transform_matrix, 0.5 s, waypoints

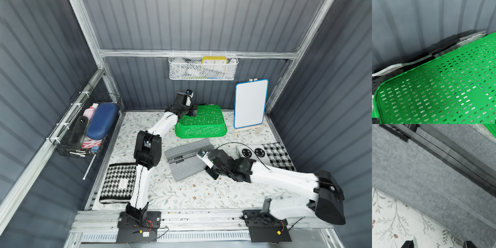R 218 -33 134, 52 36 -78, 75 -62 21, 39. L 592 52 192, 77 -36 -53, -42 -91 0, 90. Camera -131 90 864, 65 -1 -76, -1 -100 1
right matrix: 0.410 0.753 0.516 0.218 0.692 -0.625 0.362 -0.033 0.594 0.209 -0.777 0.134; gripper: 0.039
left matrix: 0.479 -0.421 0.770 0.592 -0.225 -0.907 -0.356 0.052 0.848 -0.002 -0.529 0.192; gripper: 0.090

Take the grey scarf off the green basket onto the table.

right matrix: 0.706 0.487 0.514 0.218 0.332 -0.869 0.367 -0.033 0.626 -0.089 -0.775 0.133; gripper: 0.089
left matrix: 0.480 -0.422 0.769 0.592 -0.225 -0.906 -0.357 0.053 0.848 -0.002 -0.530 0.192
